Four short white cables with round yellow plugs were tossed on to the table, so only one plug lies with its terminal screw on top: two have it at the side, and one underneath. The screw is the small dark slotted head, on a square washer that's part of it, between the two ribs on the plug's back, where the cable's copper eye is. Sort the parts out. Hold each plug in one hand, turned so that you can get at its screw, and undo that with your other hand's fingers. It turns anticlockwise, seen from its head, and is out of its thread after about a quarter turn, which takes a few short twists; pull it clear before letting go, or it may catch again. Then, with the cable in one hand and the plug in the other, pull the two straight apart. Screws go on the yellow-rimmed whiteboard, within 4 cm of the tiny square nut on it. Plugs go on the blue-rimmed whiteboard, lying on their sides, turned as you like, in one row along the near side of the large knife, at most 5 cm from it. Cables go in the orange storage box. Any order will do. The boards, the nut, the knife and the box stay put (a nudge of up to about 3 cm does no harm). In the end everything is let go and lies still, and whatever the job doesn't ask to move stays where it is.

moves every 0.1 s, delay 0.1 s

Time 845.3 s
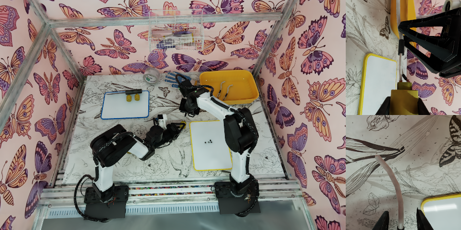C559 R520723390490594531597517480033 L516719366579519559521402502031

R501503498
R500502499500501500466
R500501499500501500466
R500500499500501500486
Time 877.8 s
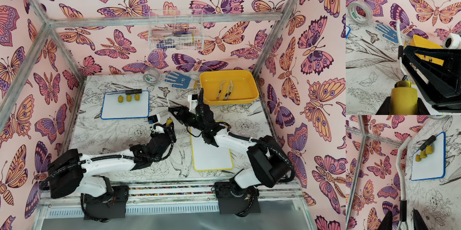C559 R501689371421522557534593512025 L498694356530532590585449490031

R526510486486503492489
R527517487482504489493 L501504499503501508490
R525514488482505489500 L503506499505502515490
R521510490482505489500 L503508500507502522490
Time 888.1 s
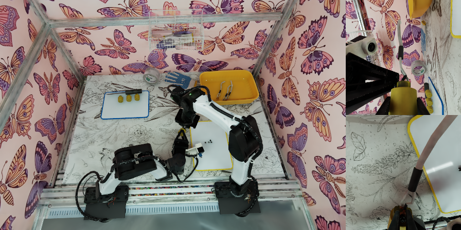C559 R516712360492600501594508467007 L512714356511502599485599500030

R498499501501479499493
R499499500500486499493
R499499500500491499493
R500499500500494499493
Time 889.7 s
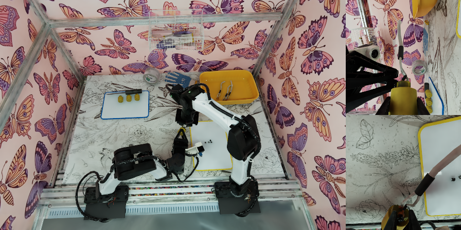C559 R516710360493600499599506486015 L511712356510500599489599501030

R504489496497546502500 L501506500499500503490
R503489496496565502500 L500506500499500503490
R502489498495575502500 L499506501499500503490
R502489499497557502500 L500505500
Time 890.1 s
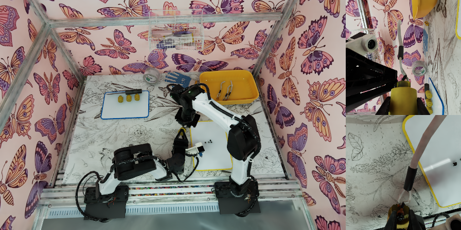C559 R517710359495600498582503443015 L511712356511501599489599500030

R501489500500537503500 L500504500
R500489501502520503500 L500504500
R500489502502511503500 L499503500
R500489502503507503500 L499502500
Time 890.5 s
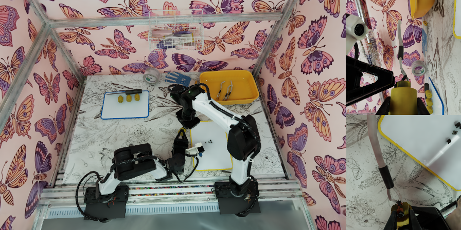C559 R517710358495600497563501422015 L511713356511501599487599500030

R500489502503505503500
R500489502503503503500
R500491502503502502500
R499495501
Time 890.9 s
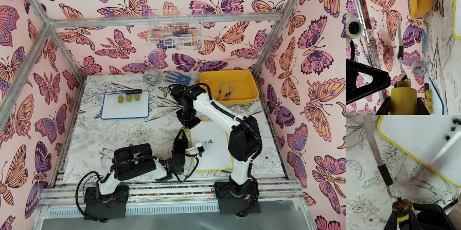C559 R517707358493600499559504420015 L511713356511501599487599500030

hold
R499501502
R500501502
hold
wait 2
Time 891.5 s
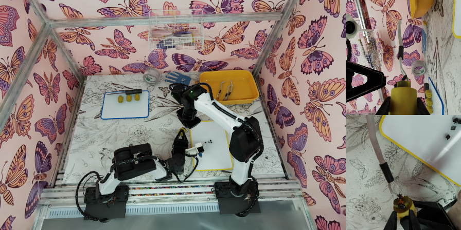C559 R517707358492600500559504419015 L511713355511502599487599500030

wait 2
R499504501500494500500
R498507501500490500500
R498509501501488500500
R498512499500490499500
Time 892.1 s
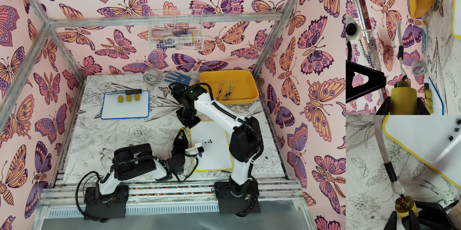C559 R516707359491600501563506423014 L511713355511502599487599500030

R499515498499493499500
R501517497498495498500
R501516497498496498500
R501513497498497498500
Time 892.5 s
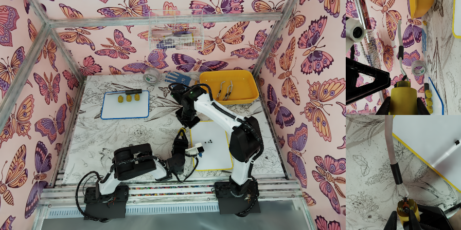C559 R516709360491600502567508426014 L511713355511502599487599500030

R501512497498498498500
R502511496497498498500
R502511495497498498500
R502511495497498498500
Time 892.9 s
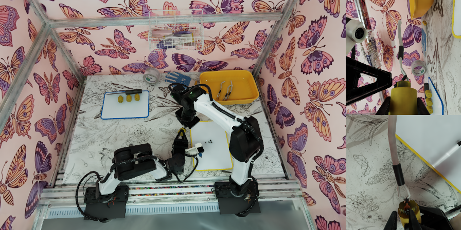C559 R516709360491600502567508426014 L511713355511502599487599500030

R502509496497499498500
R500506498
R500504499
R500503499
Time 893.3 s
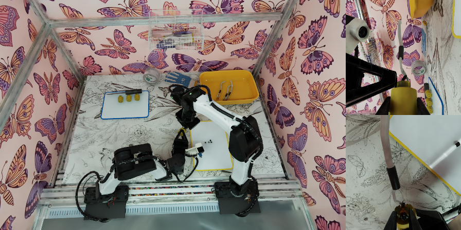C559 R516711359492600500568505427014 L511713355511502599487599500031

hold
hold
hold
R500500499500500500486
R500500499500500500486
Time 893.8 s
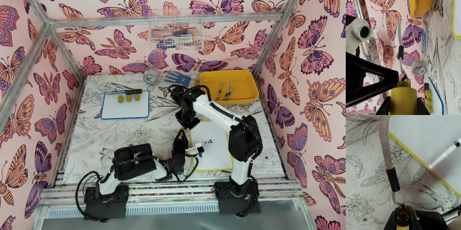C559 R516711359492600500568505427007 L511713355511502599487599500031

R499500499500500500493
R499500499500500500493
R499500499500500500493
R499500500501493500493
R499500500501486500493
R498500500502479500493
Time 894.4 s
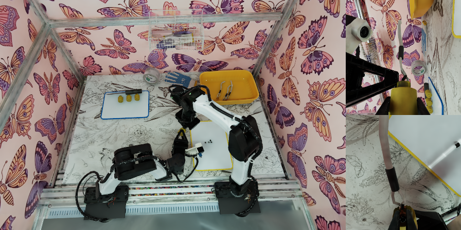C559 R516712359492600500571505430007 L511714355511502599487599500031

R498500500502476500493
R498500500502474500493
R498500500502473500493
R498500500502473499493
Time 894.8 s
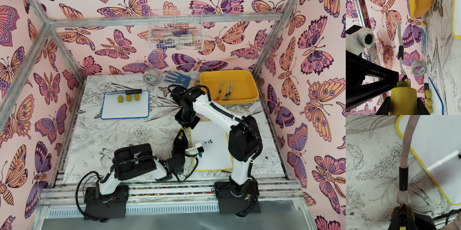C559 R516712359492600500585507448007 L511714355511502599487599500031

R497499500502473499493
R497499500502473499493
R497499500502473499493
R498498500501480500493
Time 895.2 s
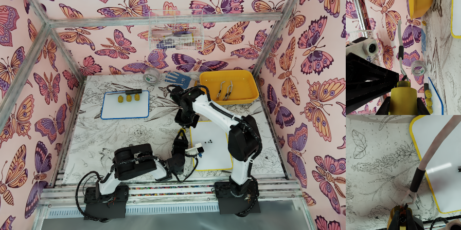C559 R516712360492600500595508470007 L511714355511502599486599500031

R498498500501487500493 L500498501
R499498500500493500493 L501498501
R499498499500495500493
R499498499500497500514 L501498500
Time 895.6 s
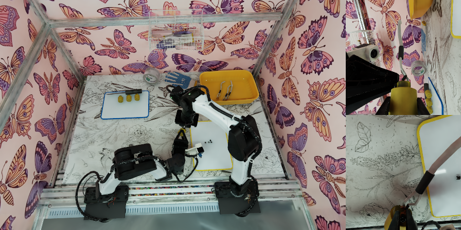C559 R516712360492600501597508479007 L511714355511502599486599500031

R499498499499498500507
R499498499499498500505 L501498500
R498498499 L501498500
R499498499
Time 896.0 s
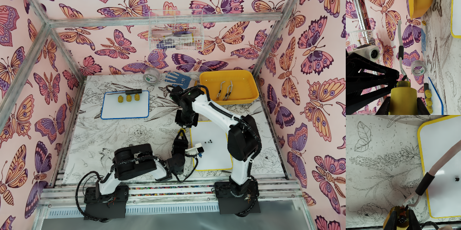C559 R516712360493600500598507482014 L511714355511502599486599500031

R499498499
R499498499
R499492499
R500486499
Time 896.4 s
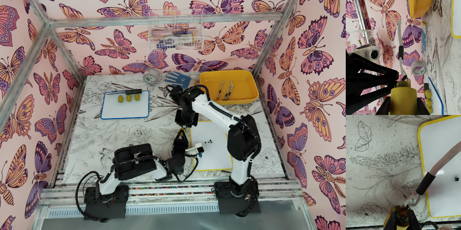C559 R516711360493600500598507482014 L511714355511502599487599500031

R503485498
R506487498
R507493499499519499500
R506494502499537500500
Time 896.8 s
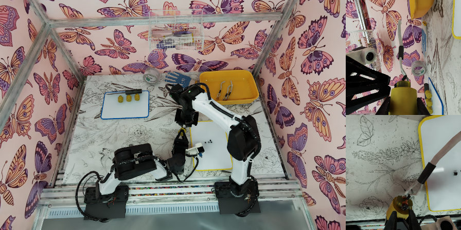C559 R516708358493600497598506480014 L512713356511502599487599500031

R504494504499553500500
R503494505499561500500
R503494506500547500500
R503494506501531501500
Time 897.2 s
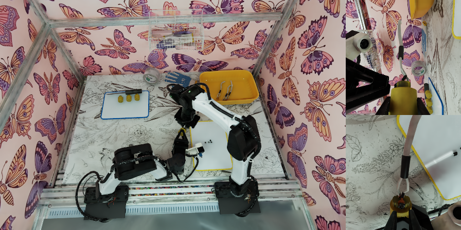C559 R516708357493600496579503438014 L512713356511502599487599500031

R503494506503517501500
R502493506503511501500
R503494506504507501500
R503494506504505501500
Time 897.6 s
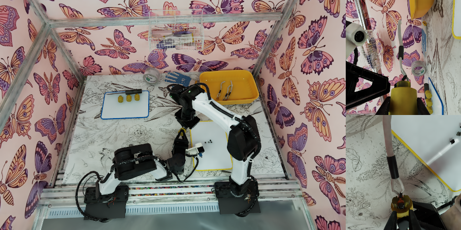C559 R516708357493600496571502429014 L512713356511502599487599500031

R503494506504504501500
R502494505504502501500
R502496504503501500500
R502499504
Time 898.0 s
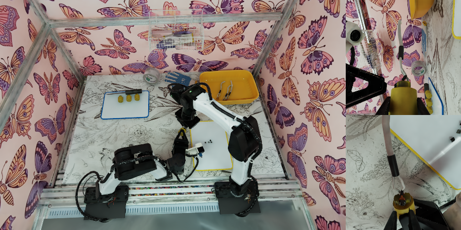C559 R516707358491600499569505428014 L512713356511502599487599500031

R502501503
R501501502
R501501501
hold
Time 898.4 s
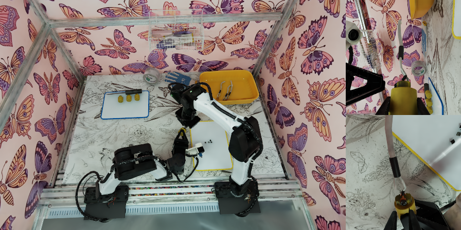C559 R516707358492600500569505427014 L512713356511502599487599500031

hold
R501505501
R501508501
R501511501
R502513499
R501513498
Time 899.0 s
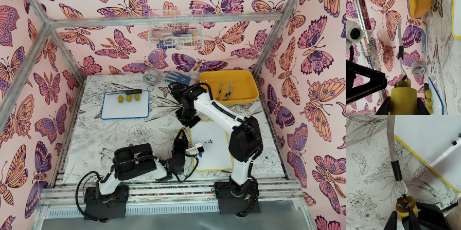C559 R516708359492600500568506427014 L511714356511502599487599500031

R501513499
R500512499
R500510498
R501507498
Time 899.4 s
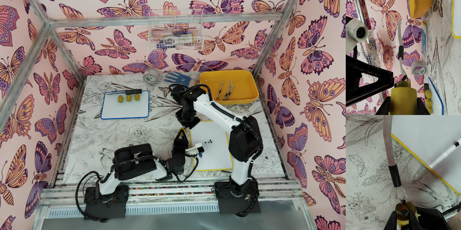C559 R516710359492600501568506427014 L511714356511502599487599500031

R501506498
R501506497
R502506497
R502505497
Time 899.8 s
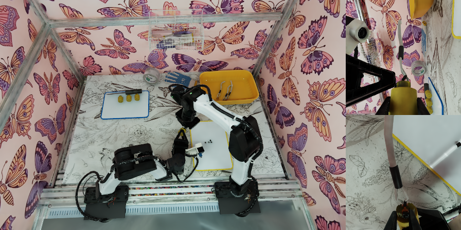C559 R516711359492600500568506427014 L511714355511502599487599500031

R501503498
hold
hold
hold
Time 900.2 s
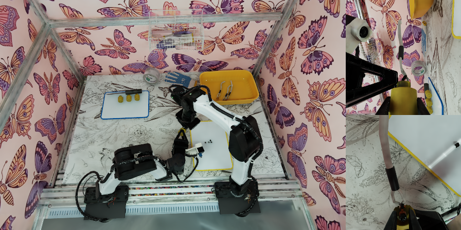C559 R517711359492600500569505427014 L511714355511502599487599500031

R500501499500500500486
R500501500500500500486
R500500500500500500494
R500500500500500500494
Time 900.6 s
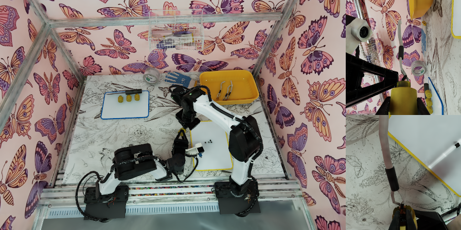C559 R517712359492600500569505427007 L511714355511502599486599500031

R500500500500500500494
R499500500500493500494
R499500500501486500494
R499500501502480500494
R498500501502477500494
R498500501502475499494
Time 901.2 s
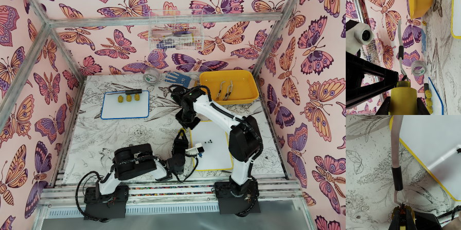C559 R517712359492600500579507438007 L511714355511502599486599500031

R498499501502474499494
R498499501502474499494
R497500501502474499494
R497499501502473499494
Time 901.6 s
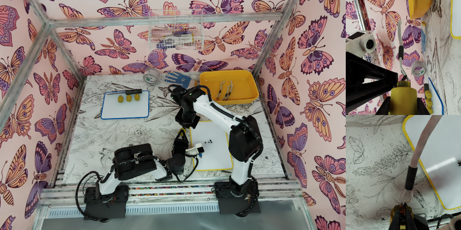C559 R516712359492600500591508459007 L512714355512502599486599500031

R497498501502473499494
R498499501501480499494
R498499501500488499494
R498499501500494499494
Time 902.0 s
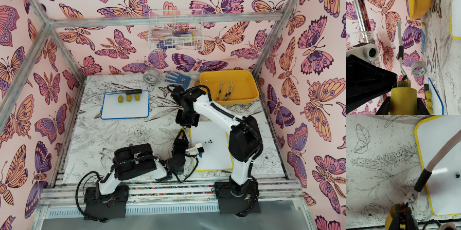C559 R516711360492600501597508478007 L512714355512502599486599500031

R498499501499497499494
R499498501
R499497501
R499494500
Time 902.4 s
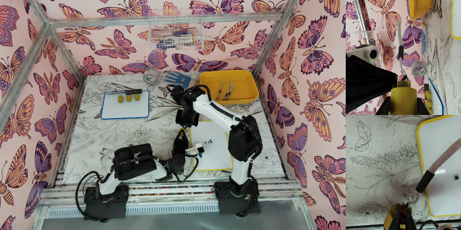C559 R516711360492600500598508480007 L512714355512502599487599500031

R499492500
R499490500
R500490500 L500503500
R500492500 L500504500
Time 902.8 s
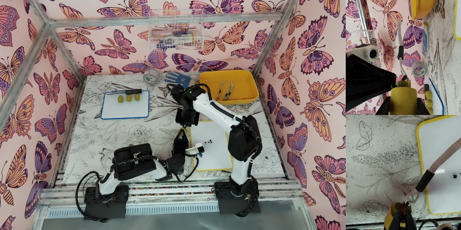C559 R516709360492600500598508481007 L512713355511501599488599500031

R500494500 L500504500
R499496500 L501503500
R498496501 L501503500
R498497502 L501503500
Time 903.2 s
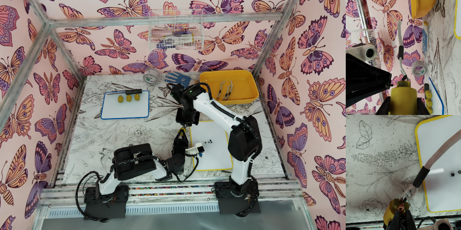C559 R517708359493600499598507481007 L511713355511501599488599500031

R498497502 L501503500
R498498501 L501503500
L501503501
L501503500
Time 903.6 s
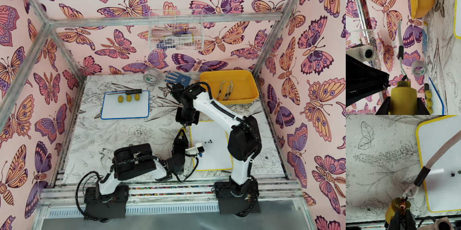C559 R516707360492600500598507481007 L511713355511501599487599500031

L501502500
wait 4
R509501500500503500494
R517503499500505499494
R528513497500508498494
R536520496500511497494
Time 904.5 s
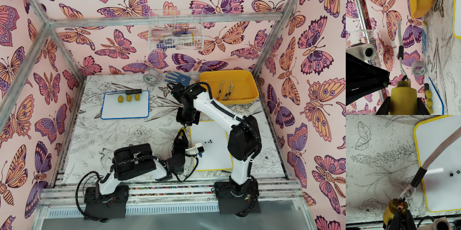C559 R520710359495600497598505478007 L511713355511502599487599500031

R531516498502511499494
R528516501504511500494
R527519502504511500494
R528520501504511500494
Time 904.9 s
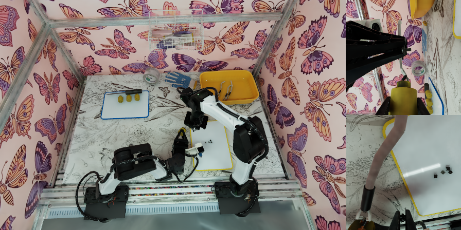C559 R530717357498600496595500468007 L511713355511502599487599500031

R529523501504512499494
R529524502504512499494
R527521502504511500494
R523521503505509500494
